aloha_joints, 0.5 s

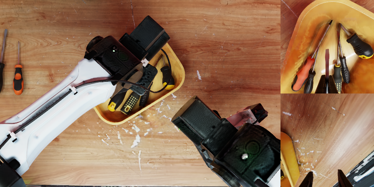R joints 50 77 60 -66 6 106, 176 -138 120, 17 0 -99, -84 -52 -14, 40. L joints -42 116 92 -55 -2 -10, 326 19 76, 18 -10 -98, -53 -85 -1, 5. Camera 159 4 757, 17 0 -99, 1 -100 0
[-0.736, 2.018, 1.613, -0.953, -0.038, -0.174, 0.05, 0.873, 1.353, 1.054, -1.157, 0.108, 1.856, 0.43]

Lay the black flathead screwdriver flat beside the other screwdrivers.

[-0.732, 1.964, 1.640, -1.034, -0.029, -0.162, 0.00, 0.873, 1.353, 1.054, -1.157, 0.108, 1.856, 0.43]
